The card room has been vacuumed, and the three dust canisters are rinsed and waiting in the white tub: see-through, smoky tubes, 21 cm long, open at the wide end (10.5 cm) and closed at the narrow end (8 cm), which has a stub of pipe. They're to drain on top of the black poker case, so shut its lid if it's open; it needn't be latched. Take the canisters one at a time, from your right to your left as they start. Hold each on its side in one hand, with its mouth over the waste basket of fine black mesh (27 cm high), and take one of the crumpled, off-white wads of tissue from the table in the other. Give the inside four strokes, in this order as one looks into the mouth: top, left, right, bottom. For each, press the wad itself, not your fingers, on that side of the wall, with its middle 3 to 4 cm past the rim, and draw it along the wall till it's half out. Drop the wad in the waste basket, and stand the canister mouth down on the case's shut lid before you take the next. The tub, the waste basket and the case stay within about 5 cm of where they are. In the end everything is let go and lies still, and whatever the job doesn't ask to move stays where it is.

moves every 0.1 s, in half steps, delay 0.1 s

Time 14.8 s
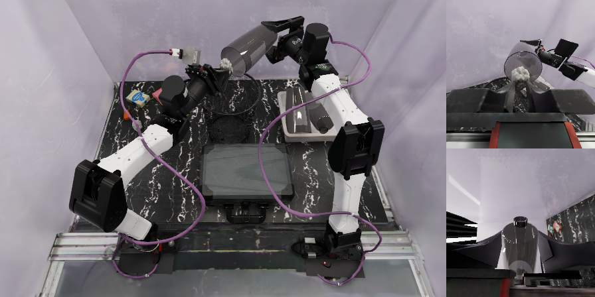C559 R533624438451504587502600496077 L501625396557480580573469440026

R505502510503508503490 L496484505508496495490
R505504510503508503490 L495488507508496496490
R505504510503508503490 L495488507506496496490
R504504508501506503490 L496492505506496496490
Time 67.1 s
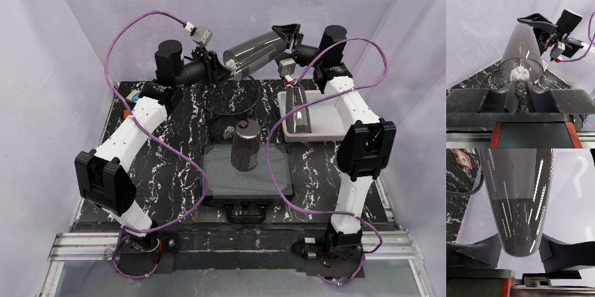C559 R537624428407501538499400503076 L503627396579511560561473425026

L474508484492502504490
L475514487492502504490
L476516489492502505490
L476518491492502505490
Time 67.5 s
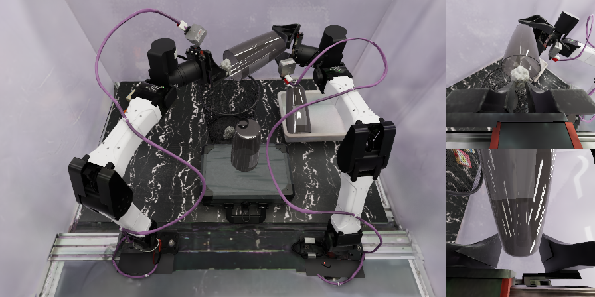C559 R537624428408501538499400503076 L500625394579512561561472426026

L476518491492502505490
L479516492494502504490
L486512493497504503540
L491512495497504503540
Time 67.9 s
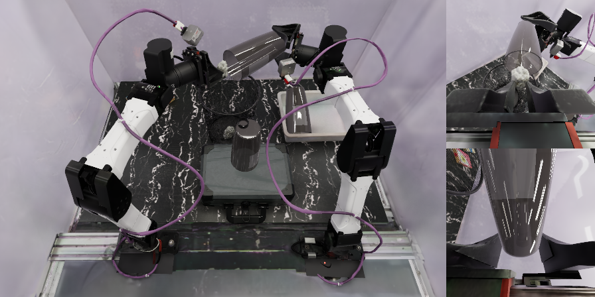C559 R537624428408501538499400503076 L498625393578514561562471427028

L492514497497504503538
L492516499497504503505
L494514500
L494512500
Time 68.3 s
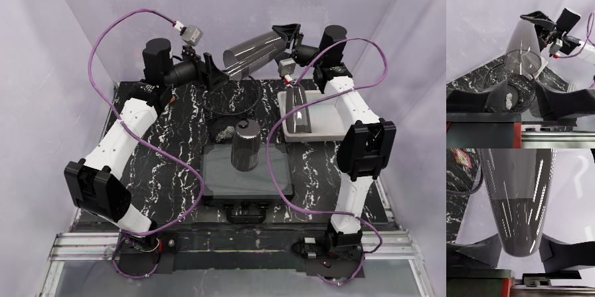C559 R537624428408501538499400503076 L497626393579515560562471427066

L498512499
L500510500
L500508500
L499508502
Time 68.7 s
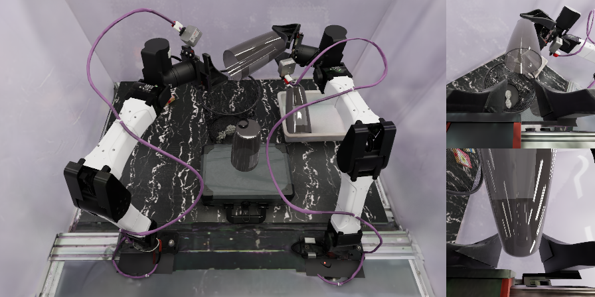C559 R537624428408501538499400503076 L497626392579515559561471426066

L499508502
L499508502
L501508503
L501506503
L499506502
L501506503
L501506503
L501506503
L499504502
L499504502
hold
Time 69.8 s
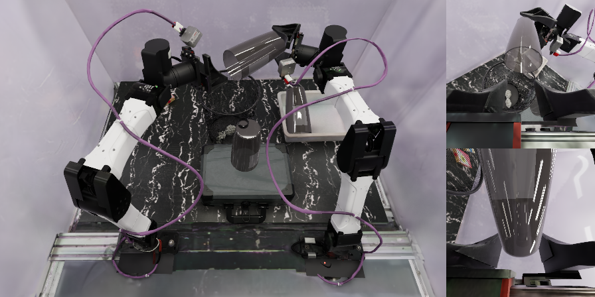C559 R537624428408501538500400502076 L497627392579516559561471426066

hold
L476510519493492502500
L451518535488484504500
L429528549483478505500
L441520545486480503500
R476496483501502496490 L443518541486480503500
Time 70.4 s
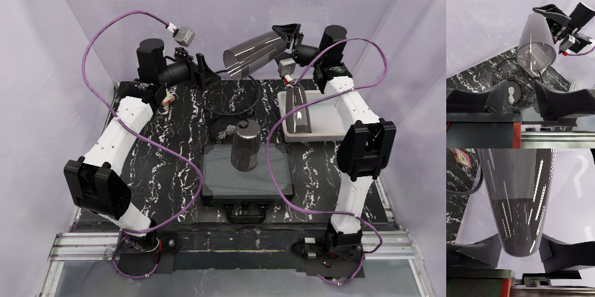C559 R537624428408501538500400502076 L488631398573522564568467434066

R452490468501504492490 L443514539486480503500
R430484453500506487490 L432514546483478505500
R433476450502504488490 L439510539486480503500
R436460443507504488490 L439518538483480505500
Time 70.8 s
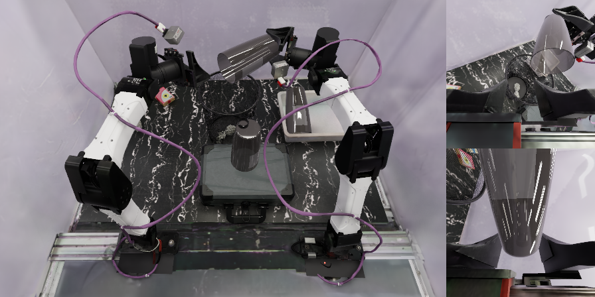C559 R529626425408505539496400504076 L478635404566528569574464443066

R444458443509504486490 L442526532481482506500
R438468441507504486490 L434528535480478508500
R446478450505504485490 L440524531485480507500
R440474444507502486490 L440532525482480508500
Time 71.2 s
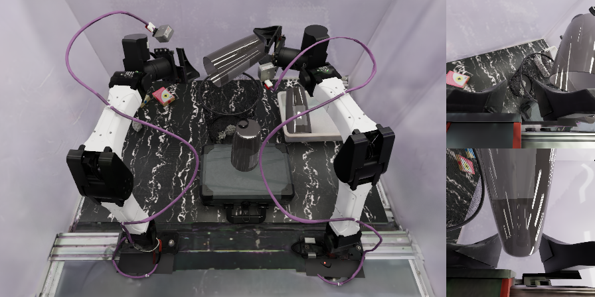C559 R519621418409508540491400501076 L469640409559537572580461455066

R442470443508504484490 L441536521482482508500
R440462438510504484490 L435538525481480510500
R448456443511502487490 L442532524486482510500
R446450438514502486490 L444538520483482511500
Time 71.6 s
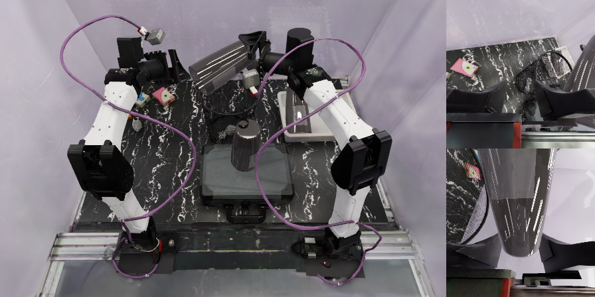C559 R509622412410515540484401502076 L460646412550546573585460467066

R448450438516504485490 L443540516483482513500
R442452430517506483490 L439544516480480514500
R452452438516504487490 L448536513485484512500
R452456438516506485490 L445540510483484513500
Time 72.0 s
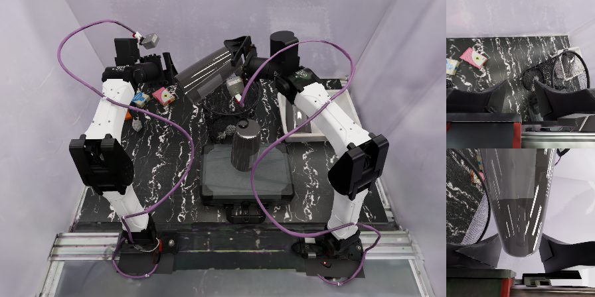C559 R498622404411522541476403500076 L452654413541555572590461478066

R455460441517508483490 L445544505480484514500
R449466437516510478490 L438548507477482515500
R457464442515506482490 L449538507483484513500
R460472441516508480490 L444544501480484514500
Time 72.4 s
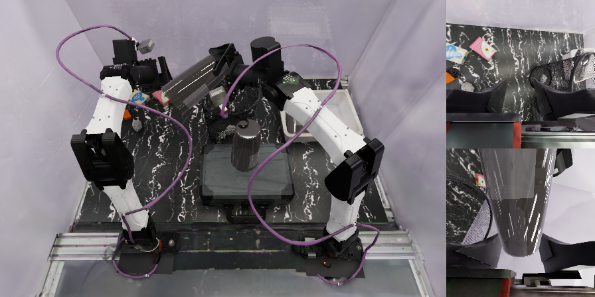C559 R488622396415529543467406497076 L445661414533565569593464489066

R466490447515514476490 L444546497478484513500
R463506444515518469490 L435550498476484515500
R473496452515514476490 L447538500481488512500
R482492444515514476490 L444544495478486513500
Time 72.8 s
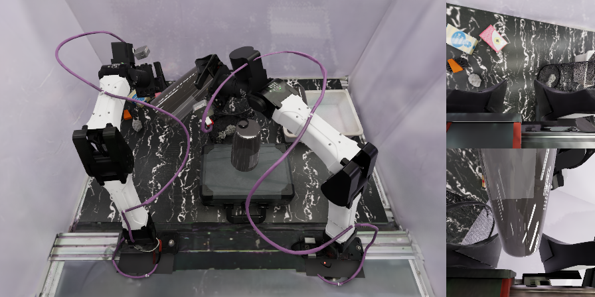C559 R480626388421538548455411496076 L437669414524573563595469500066

R498492446514518473490 L442546490476486515500
R504494442515522471490 L438548488475484516500
R506488430515522469490 L428556487472482518500
R509480422515520469490 L424562481469482516500
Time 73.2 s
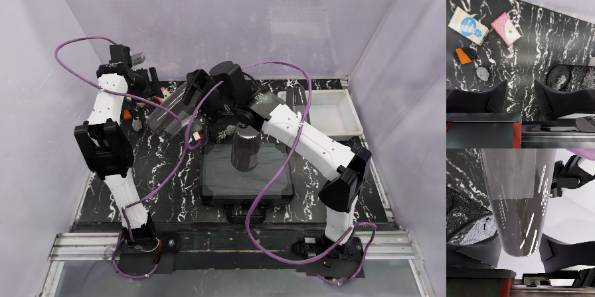C559 R477631380431547554442418497076 L429677413515582556596475511066

R519474426517520470490 L425560479469482516500
R528472434518520468490 L425560477469484516500
R535468440520520469490 L426560471468484518500
R536468441521518467490 L426560471468484518500
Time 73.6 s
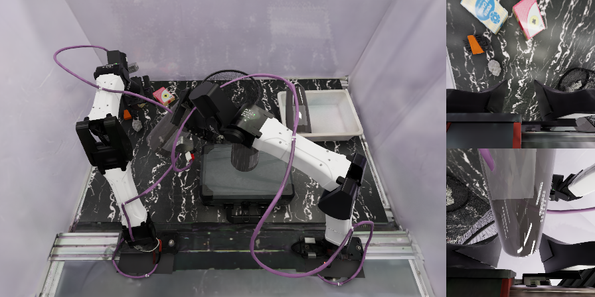C559 R476634369443556561429429499076 L418687410505590544596483522066

R534466459517514476490 L445540476476488515500
R537466458518512475490 L443540475476488515500
R539466457518512473490 L442542472474486514500
R540468449521512467490 L434546472471486515500
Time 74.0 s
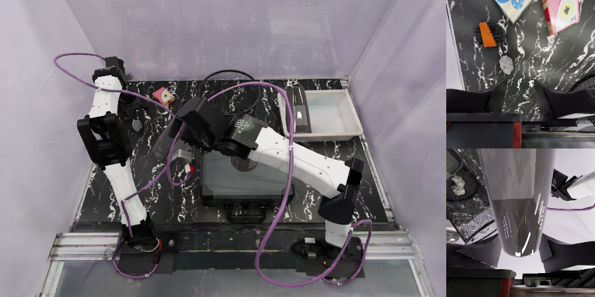C559 R478635363455559567420440499076 L410694408497594533595492530066

R542470432523510460490 L448538475477488511500
R548474428524510451490 L468522476483492506500
R558480429528510446490 L488502481490498505500
R564480434529510443490 L497492490494500504500
